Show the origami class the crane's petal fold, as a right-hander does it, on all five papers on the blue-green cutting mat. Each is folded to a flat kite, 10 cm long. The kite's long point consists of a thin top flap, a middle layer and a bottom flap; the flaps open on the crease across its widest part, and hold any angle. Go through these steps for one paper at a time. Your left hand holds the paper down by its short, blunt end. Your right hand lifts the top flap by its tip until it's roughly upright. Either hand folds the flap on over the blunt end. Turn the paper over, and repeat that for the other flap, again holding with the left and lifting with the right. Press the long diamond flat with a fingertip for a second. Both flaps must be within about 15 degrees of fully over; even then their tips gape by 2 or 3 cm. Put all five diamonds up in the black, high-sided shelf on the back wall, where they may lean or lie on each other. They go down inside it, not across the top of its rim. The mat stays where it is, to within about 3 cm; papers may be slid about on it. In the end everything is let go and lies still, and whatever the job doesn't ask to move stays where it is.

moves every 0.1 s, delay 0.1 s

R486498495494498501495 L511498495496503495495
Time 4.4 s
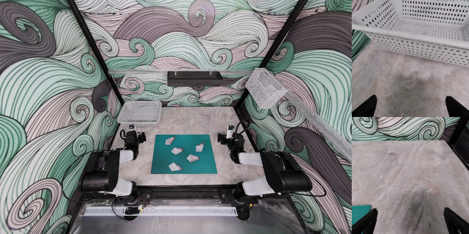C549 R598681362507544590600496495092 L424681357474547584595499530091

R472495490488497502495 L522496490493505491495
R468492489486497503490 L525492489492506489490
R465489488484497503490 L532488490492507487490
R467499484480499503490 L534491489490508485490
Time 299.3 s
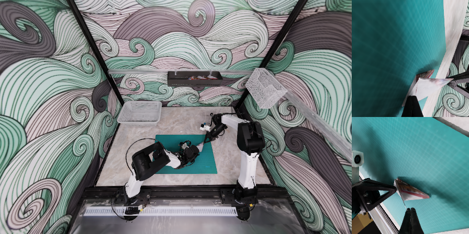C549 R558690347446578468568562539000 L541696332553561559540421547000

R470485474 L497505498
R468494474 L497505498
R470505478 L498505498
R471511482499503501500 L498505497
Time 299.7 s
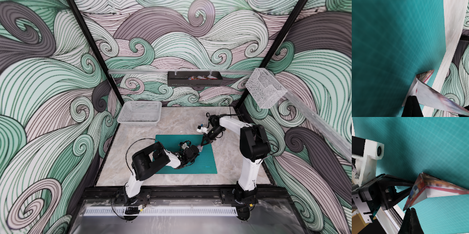C549 R550685337447578466567563539000 L541696332553561559540421547000

R480510493500503501500 L497505498
R487506502501503501500 L497505498
R503506518502503501500 L497505498
R516509528502503501500 L498505498
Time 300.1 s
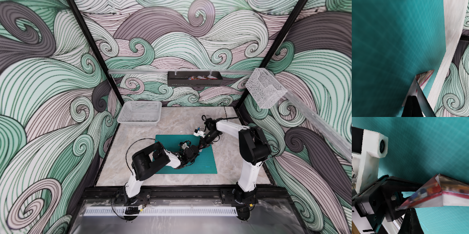C549 R545687332447578465568563538000 L541696332553561559540421547000

R520511530 L497505498
R519524526 L497505498
R514535515 L497505498
R508536507498497499500 L497505498
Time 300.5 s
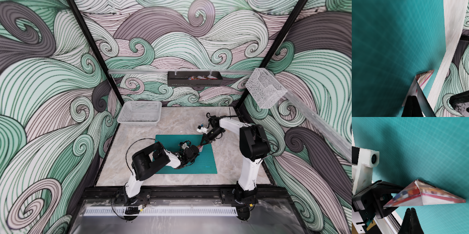C549 R551689341444577470568563537000 L541696332553561559540421547000

R503533507 L497505498
R502526507 L497505498
R502523506 L497505498
R502520504 L498498498
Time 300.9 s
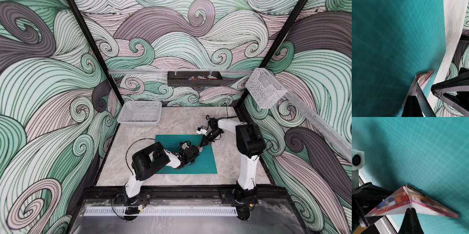C549 R551695342445577468567564538000 L541696332553561559540421547000

R503518502 L500491499
R503517501 L500484500
R503516500498500498500 L501477501
R503516500497500498500 L495468495
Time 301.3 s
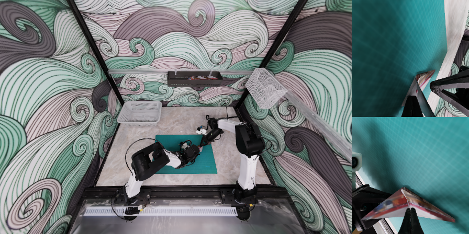C549 R551696342444577469566564539000 L541696332551564558542423548000

R503516499497500498500 L492461491
R503513500498500498500 L491457490502500496500
R502507501 L500456496504500492500
R502504502 L509450501506500489540
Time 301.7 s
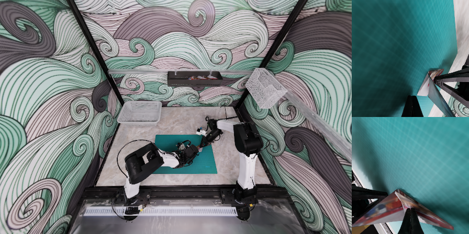C549 R551699342445576467567564537000 L534696327544572554549431553000

R502504502 L514447504507500487540
R502504502 L514445505508499487531
R502503502 L512451503507500488507
R502503502 L513450505507499488500
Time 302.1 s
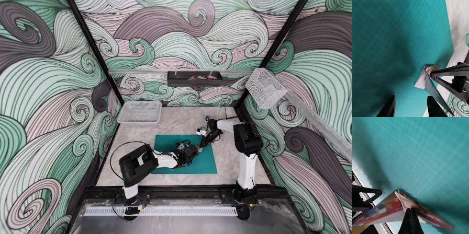C549 R551699342445576467567564537000 L533692326544573553550431553043

R501503502 L514448506507499487500
R501503502 L515447507508499486500
R501503501 L516446508508499485500
R501503502 L518447509509499485500
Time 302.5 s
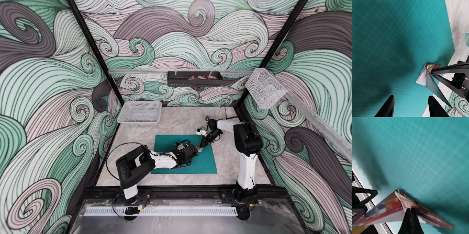C549 R551699342445576467567564537000 L531690325542574552551433553045

R501503501 L518450509508499485500
R501503501 L519452509508499485500
R501503501 L519452510509499485500
R501503502 L520452510509499485500
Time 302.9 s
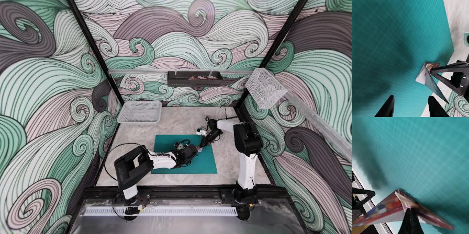C549 R551699342445576467567564537000 L531689324542574552552433554045

R501503502 L520451511509499484500
R501503502 L519454511509499485500
R501503501 L517463510508499488500
R501503502 L513477508505499492500
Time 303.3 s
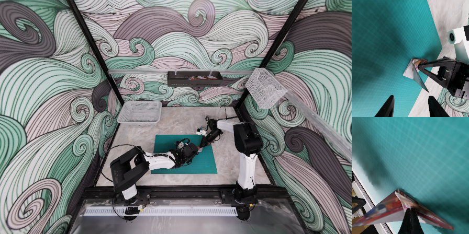C549 R551699342445576467567564537000 L533682325547569555546427551045

R501503502 L507489504503500495500
R501502502 L502497502
R501503502
R501502502 L499503500
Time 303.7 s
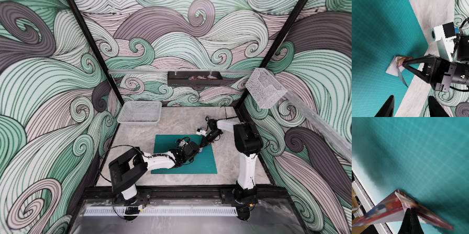C549 R551699342445576467567564537000 L536677327551563558541422548045

R501503501 L497504499
R501503501 L497505499
R501503501 L497505499
R501503502 L498505498
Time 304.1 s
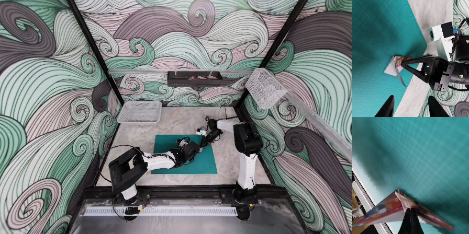C549 R551699342445576467567564537000 L536677327552563558541422548045

R501503502 L498504498
R501502502 L499503499
R501503502
R501502502
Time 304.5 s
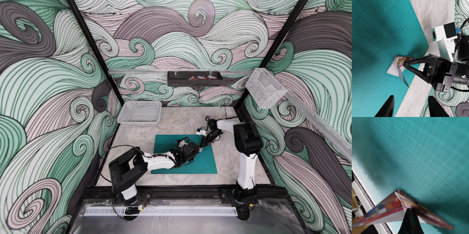C549 R551699342445576467567564537000 L536678327551563558541423548045

R501503502
R501503501 L506507502
R501503502 L511514505
R501503501 L516521509
R501502502 L520525511
R501503502 L513519505502500498500
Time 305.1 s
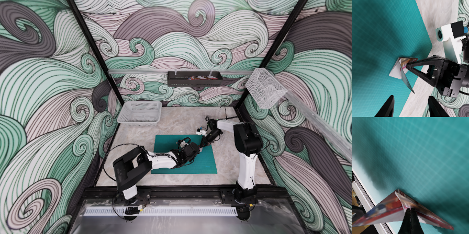C549 R551699342445576467567564537000 L537682328550565557542424549045

R501503501 L504512498505499495500
R501503502 L497512495506498493495
R501503502 L494518493507498494495
R501503501 L498515497506498494490
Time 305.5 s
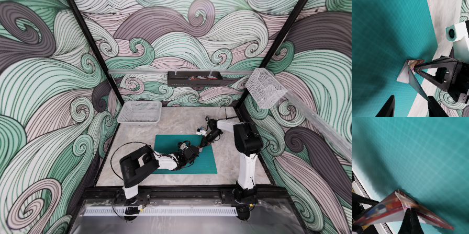C549 R551699342445576467567564537000 L537688326552562559540421547042

R501503502 L501514501506498494490
R501503502 L501513502505498495490
R501502502 L501514501504498496490
R501499502 L502505502508498492490
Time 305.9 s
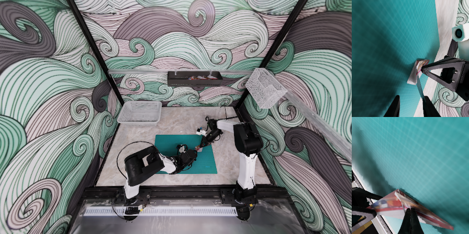C549 R551699342445576467567564537000 L536693325555556562536417543028

R502495503 L503496504512498488490
R502491504 L504488506516498485491
R503487504 L506481508518499483494
R502488502 L507481508514499487500
